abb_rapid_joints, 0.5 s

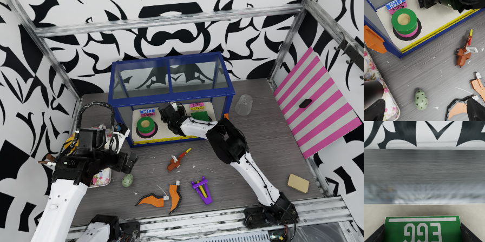R joints 40 148 110 1 33 21, 556 39 39, 86 1 -51, 2 -100 1, 75. L joints -12 55 57 -57 10 16, 237 225 219, 50 -29 -82, -50 -86 0, 95. Camera -93 30 889, 56 -4 -83, -10 -99 -3
T_ROB_R: MoveAbsJ [40.2,148.3,110.4,0.5,33.0,21.2], vmax, fine, tool0;
T_ROB_R: g_MoveTo 75.4;
T_ROB_L: MoveAbsJ [-12.0,55.0,57.1,-57.4,10.3,16.0], vmax, fine, tool0;
T_ROB_L: g_MoveTo 94.6;

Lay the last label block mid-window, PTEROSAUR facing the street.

T_ROB_R: MoveAbsJ [39.9,148.3,110.2,-0.1,32.6,22.3], vmax, fine, tool0;
T_ROB_R: g_MoveTo 34.6;
T_ROB_L: g_MoveTo 95.2;
